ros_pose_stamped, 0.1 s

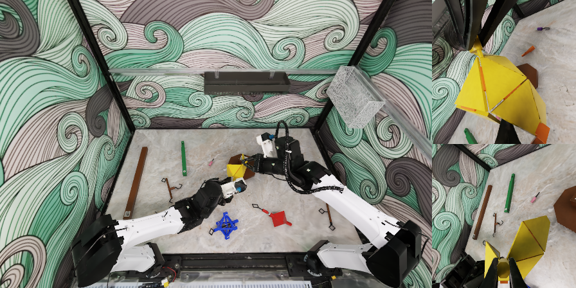R 301 -47 263, 48 71 -51, 29 -68 -67, 12. L 268 18 198, 81 -51 -30, -56 -48 -68, 0. Camera -135 75 876, 65 -1 -76, -1 -100 1
right_pose: {position: {x: 0.3012, y: -0.0470, z: 0.2633}, orientation: {x: -0.869, y: -0.031, z: -0.293, w: 0.398}}
right_gripper: {position: 0.0123}
left_pose: {position: {x: 0.2679, y: 0.0182, z: 0.1977}, orientation: {x: -0.629, y: 0.504, z: -0.588, w: 0.066}}
left_gripper: {position: 0.0000}

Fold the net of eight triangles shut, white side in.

right_pose: {position: {x: 0.3000, y: -0.0461, z: 0.2694}, orientation: {x: -0.861, y: -0.038, z: -0.304, w: 0.406}}
right_gripper: {position: 0.0000}
left_pose: {position: {x: 0.2746, y: 0.0073, z: 0.2134}, orientation: {x: -0.615, y: 0.504, z: -0.603, w: 0.056}}
